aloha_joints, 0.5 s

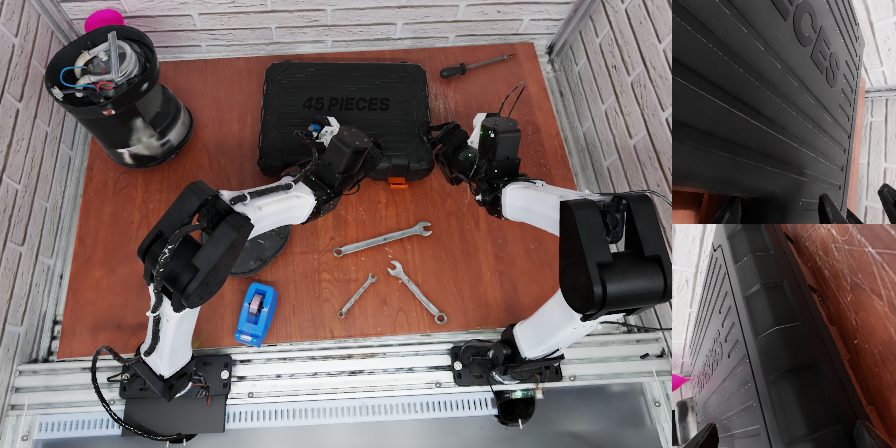R joints 5 101 45 21 -21 60, 440 -210 86, 73 42 -54, -32 -49 -81, 74. L joints -43 123 76 13 -7 -75, 430 -77 81, 68 -49 -55, 23 -57 79, 43. Camera -21 19 856, 35 -2 -94, -4 -100 1
[-0.751, 2.139, 1.322, 0.233, -0.118, -1.302, 0.46, 0.081, 1.756, 0.777, 0.371, -0.371, 1.047, 0.79]

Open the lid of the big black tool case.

[-0.782, 2.133, 1.343, 0.278, -0.066, -1.303, 0.45, 0.124, 1.745, 0.785, 0.384, -0.430, 1.067, 0.80]
